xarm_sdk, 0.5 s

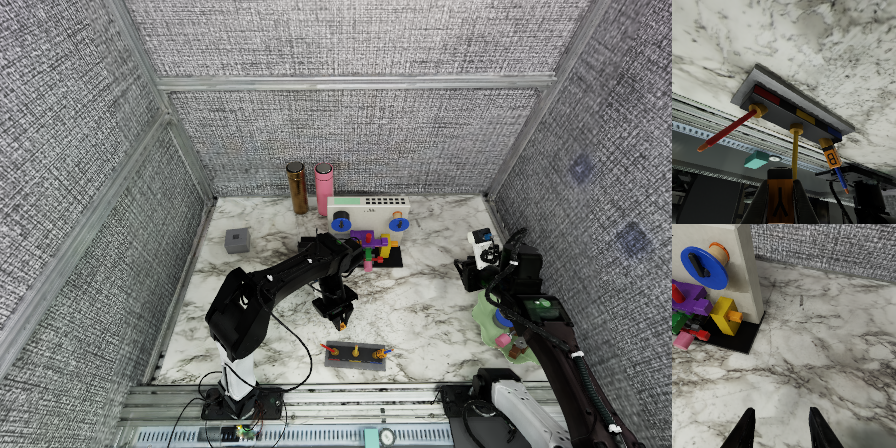R 291 -277 216, 79 20 -57, 24 -97 0, 36. L 164 54 116, -44 -16 -89, 53 -84 -10, 16. Camera -118 64 887, 63 0 -78, -1 -100 -1
right.set_servo_cartesian([290.6, -276.7, 216.3, 179.6, -55.0, 14.3])
right.set_gripper_position(325)
left.set_servo_cartesian([164.3, 53.7, 116.3, -173.3, 27.0, 34.9])
left.set_gripper_position(143)

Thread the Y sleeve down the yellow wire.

right.set_servo_cartesian([290.5, -276.7, 216.0, 179.6, -54.9, 14.4])
right.set_gripper_position(330)
left.set_servo_cartesian([124.2, 18.4, 138.0, -179.7, 44.4, 27.8])
left.set_gripper_position(0)
